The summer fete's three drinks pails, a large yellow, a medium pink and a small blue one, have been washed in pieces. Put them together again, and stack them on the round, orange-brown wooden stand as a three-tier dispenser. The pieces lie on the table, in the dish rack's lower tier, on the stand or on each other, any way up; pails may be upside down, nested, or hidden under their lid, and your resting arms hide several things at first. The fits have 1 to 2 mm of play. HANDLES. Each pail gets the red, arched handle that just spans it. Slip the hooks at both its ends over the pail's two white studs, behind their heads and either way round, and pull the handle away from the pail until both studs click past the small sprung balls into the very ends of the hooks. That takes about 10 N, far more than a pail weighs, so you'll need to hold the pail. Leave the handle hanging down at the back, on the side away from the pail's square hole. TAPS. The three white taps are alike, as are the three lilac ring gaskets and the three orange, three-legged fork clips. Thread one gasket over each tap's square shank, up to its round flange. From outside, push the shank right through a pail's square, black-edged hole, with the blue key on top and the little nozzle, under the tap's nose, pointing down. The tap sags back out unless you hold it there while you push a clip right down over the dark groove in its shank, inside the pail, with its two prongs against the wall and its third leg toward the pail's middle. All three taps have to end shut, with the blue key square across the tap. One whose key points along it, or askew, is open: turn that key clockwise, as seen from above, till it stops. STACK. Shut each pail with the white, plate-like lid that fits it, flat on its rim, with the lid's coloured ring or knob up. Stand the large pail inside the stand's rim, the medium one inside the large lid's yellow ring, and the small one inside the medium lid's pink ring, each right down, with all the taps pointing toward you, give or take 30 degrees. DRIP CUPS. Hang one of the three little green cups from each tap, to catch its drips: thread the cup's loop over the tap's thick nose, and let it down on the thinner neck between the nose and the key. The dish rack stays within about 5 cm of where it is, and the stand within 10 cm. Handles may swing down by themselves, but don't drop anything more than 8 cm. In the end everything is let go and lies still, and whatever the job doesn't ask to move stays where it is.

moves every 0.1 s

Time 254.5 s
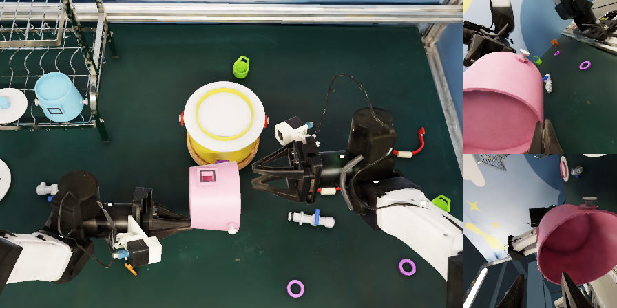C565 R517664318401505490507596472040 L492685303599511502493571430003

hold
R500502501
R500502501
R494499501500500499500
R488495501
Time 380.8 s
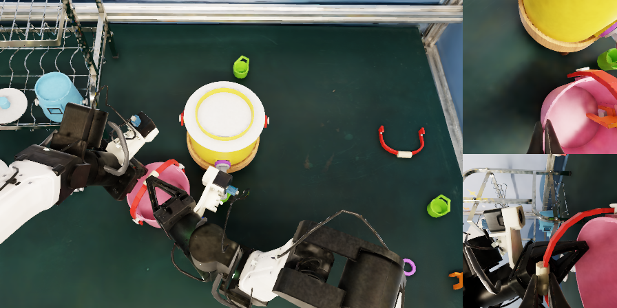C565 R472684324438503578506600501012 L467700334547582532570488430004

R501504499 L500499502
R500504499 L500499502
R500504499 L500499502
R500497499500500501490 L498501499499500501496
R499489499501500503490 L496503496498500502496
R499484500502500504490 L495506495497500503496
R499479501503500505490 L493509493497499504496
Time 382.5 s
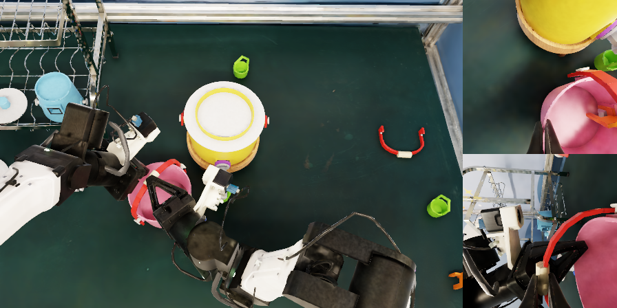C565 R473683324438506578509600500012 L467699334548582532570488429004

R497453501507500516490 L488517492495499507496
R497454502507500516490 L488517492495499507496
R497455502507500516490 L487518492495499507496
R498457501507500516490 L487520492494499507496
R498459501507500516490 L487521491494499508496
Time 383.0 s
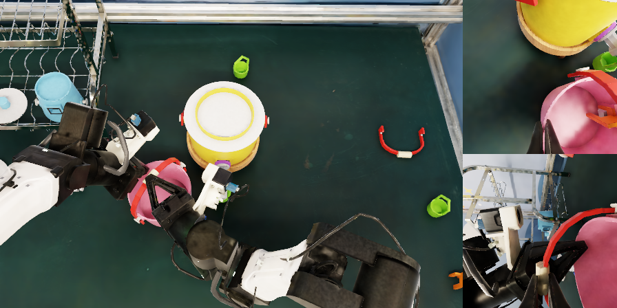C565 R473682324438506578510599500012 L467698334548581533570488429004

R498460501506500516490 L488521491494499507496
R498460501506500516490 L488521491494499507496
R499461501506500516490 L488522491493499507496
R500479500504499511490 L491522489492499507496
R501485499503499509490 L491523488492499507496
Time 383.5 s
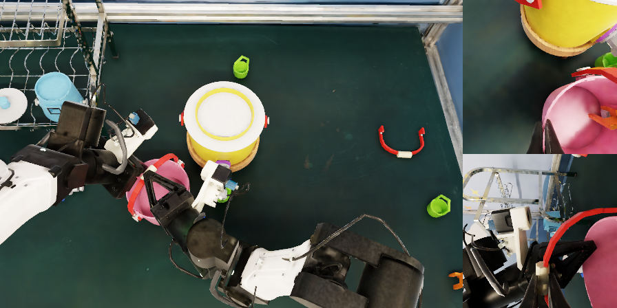C565 R472678324438503578507600502012 L467697335547581535570489429004

R501490499502499507490 L492521490493500506496
R501496499501499505490 L494519491494500505496
R501501499500499503490 L495517492494500504496
R501505498499499502490 L496516493495500503496
R501506498 L496515493495500503496
R501509498499499501490 L497514494495500503496
R502512498498499500490 L497513494496500503496
R502515498498499499490 L498512495496500502496
R502517499498500498490 L498512495496500502496
R502516498498499498490 L499510496497500501496
R502516498498499498490 L500508497
R502516499498500498490 L500508497
R502516498498499498490 L500508497
R502516498498499498490 L500508497
R502516499 L500508497
R501516498 L500508497
R501516498498499498490 L500508497
R501515498497499498490 L500507497
R501513498498499497490 L500506498
R500511499498499497490 L501503498
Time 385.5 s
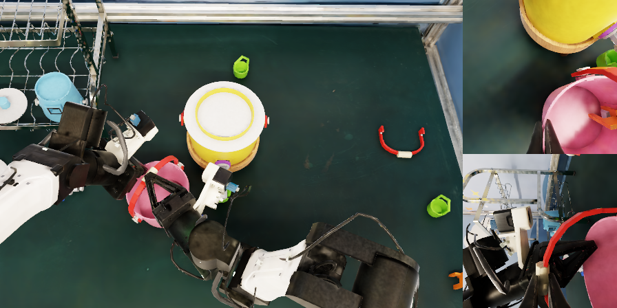C565 R472680324437503578505600501012 L466699334547582533570488430004

R500509499499500496490
R500508499499500496490
R500508500499500496490
R501508500499500496490
R500507500499500496490
R500507500499500496490
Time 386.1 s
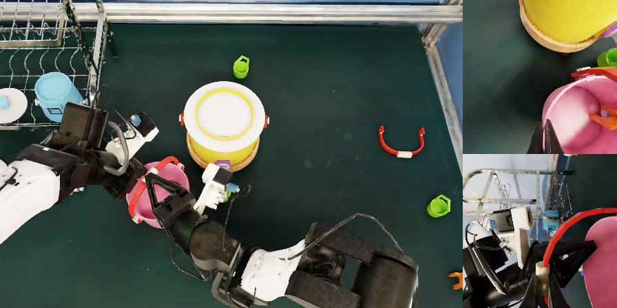C565 R472680324437503578505600500012 L466699334546582533570489430004

R500507500499500496490
R500506500499500497490
R500506500500500497490
R500506500500500497490
R500506500500500497490
R500506500500500497490
R500506500500500497490
R500506500500500497490
R500505500500500497490
R500505500
R500505500
R500505500
R500505500
R500505500
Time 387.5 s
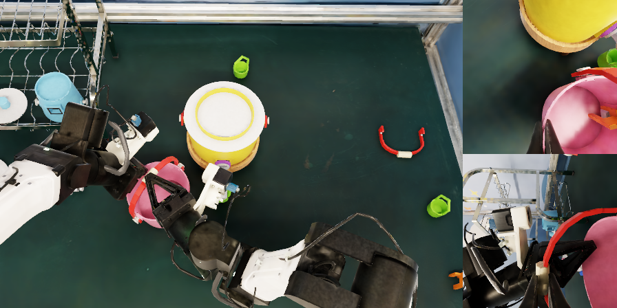C565 R472680324437503578506600501012 L467699334546582533570489430004

R500505500
R501504501
R501504500
R501503500
R501503500
R501503501
R501503500
R501503500
R501503500
R501503500
R501503500
R503503500499500503490 L500499499500500503496
R504503500500500507490 L500498499499500507496
R504503500500500507490 L500498499499500507496
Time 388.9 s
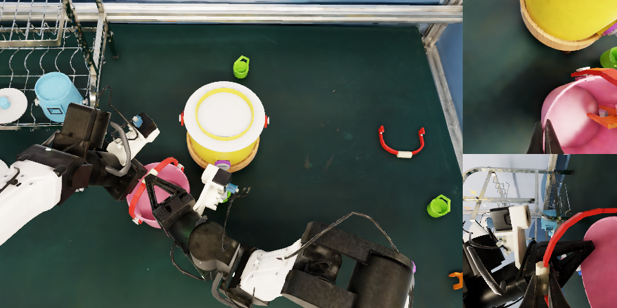C565 R472682324437503578505600501012 L466700334543584533571491430004

R503500499500500506490 L501497499499500505496
R503498499500500504490 L502496499500501502522
R503498499500500503490 L502496500500501501522
R503498499500500503490 L502496499499501501516
R502498499500500503490 L505495498
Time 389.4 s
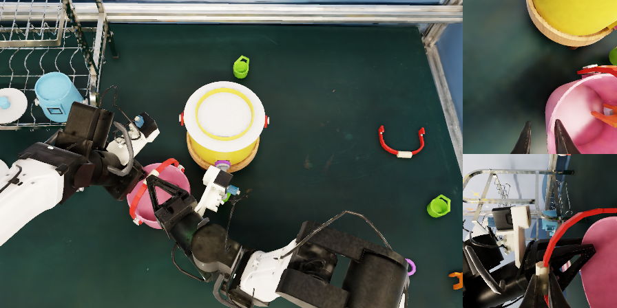C565 R473682323437501578503600501012 L465700334538586534572494431024

R501498499500500503490 L506495498
R500498500 L506498498
R500498500 L501494495
R500498500 L498488494
R500498500 L492476490
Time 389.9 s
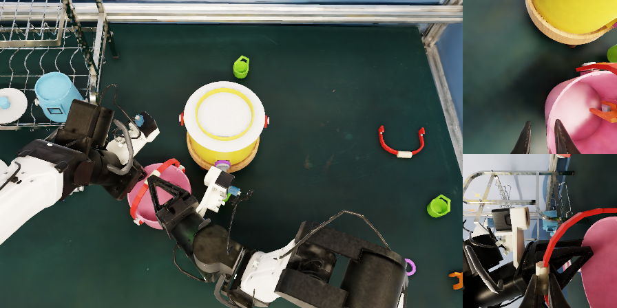C565 R473682323438501578502600501012 L465699334538587532572494431024

R499498500 L489464487502502498500
R499498500 L483460488502501497500
R499498500 L481465488502501498500
R499498500 L482476488
R499498500 L489487488498502499500
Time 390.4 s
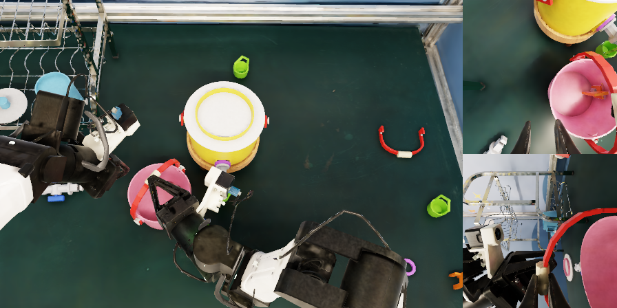C565 R473682323438500578501600501012 L458687330538586534573495432024

R499498500 L491489490498503498500
R499498500 L492489493500503498500
R499498500 L491487494501502498500
R500498500 L493486495502502498500
R500498500 L494486496502502498500
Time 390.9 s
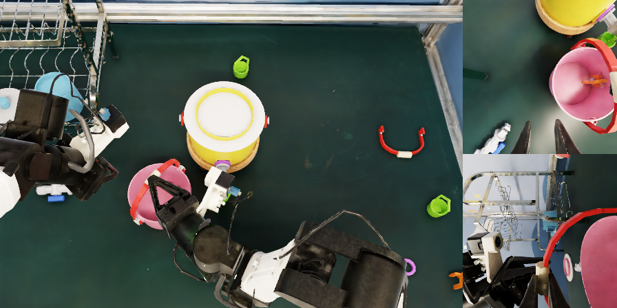C565 R473682323438500578501600501012 L453685328538587532572494431024

R500498500 L495487497502502497500
R500498500 L494488496501502497500
L495489496501502497500
R500498500 L498489497502502498500
L501491498502502498500
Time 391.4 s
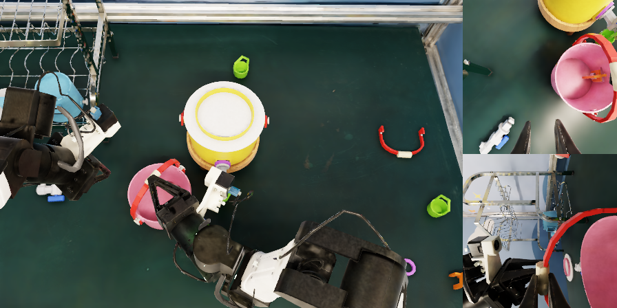C565 R473682323438500578501600501012 L451684327538587531572493431024

L502492498502501498500
R500498500 L502492499502501497500
L502492499502501497500
L502493499502501498500
L501496500
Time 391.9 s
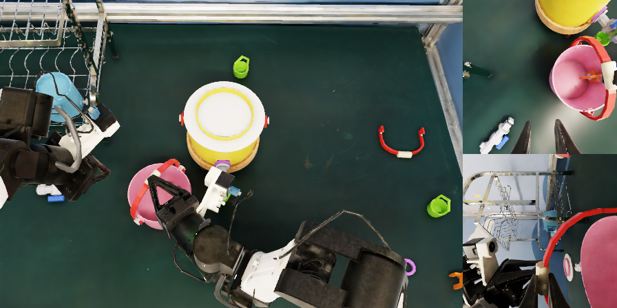C565 R473682323438500578501600501012 L451682327540586532571493430024

hold
hold
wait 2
R497499502497500496490
R494500504494500492490
R491501506489500486490
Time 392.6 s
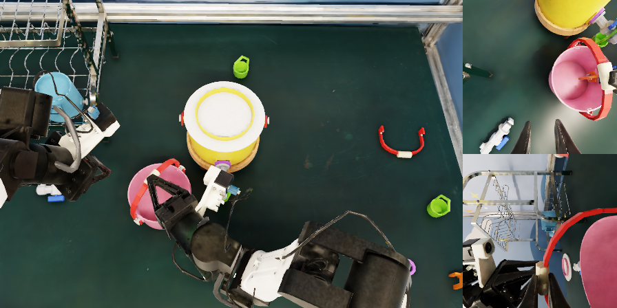C565 R473682324438504578505600498012 L451682327540586532571493430024

R488501508486500481490
R488503509484500479490
R489505509484500478490
R491510507483500477490
R493512506482500476490
